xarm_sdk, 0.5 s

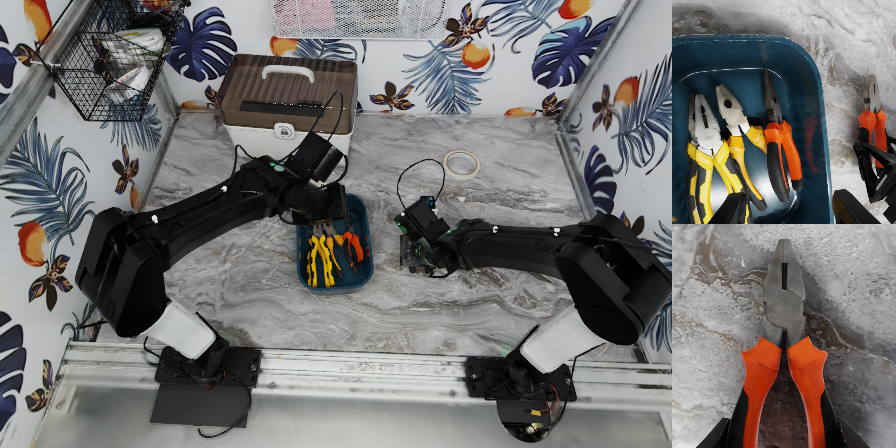R 268 -124 29, 49 3 -87, 2 -100 -3, 55. L 283 70 151, 38 -32 -87, 2 -94 35, 46. Camera -183 35 834, 54 3 -84, 4 -100 -1
right.set_servo_cartesian([267.8, -124.5, 29.2, -178.3, -29.3, 0.3])
right.set_gripper_position(502)
left.set_servo_cartesian([282.5, 70.5, 151.3, 157.8, -20.3, 9.0])
left.set_gripper_position(418)

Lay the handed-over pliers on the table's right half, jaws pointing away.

right.set_servo_cartesian([273.2, -124.5, 21.3, -180.9, -29.1, 0.6])
right.set_gripper_position(132)
left.set_servo_cartesian([270.2, 97.6, 126.2, 172.5, -18.3, 4.3])
left.set_gripper_position(419)
